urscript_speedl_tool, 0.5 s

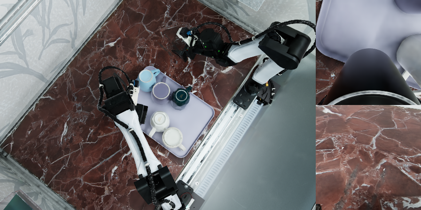R 88 974 485, -75 47 46, 47 -9 88, 94. L -107 899 150, 6 100 7, 98 -5 -19, 80. Camera 1040, -1 98 20, 100 1 0

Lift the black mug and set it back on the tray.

speedl(in_tool([0.000, 0.000, 0.000, 0.00, 0.00, 0.00]), a=5) # right
rq_move(0) # right
speedl(in_tool([0.001, -0.001, 0.001, 0.00, 0.00, 0.00]), a=5) # left
rq_move(78) # left
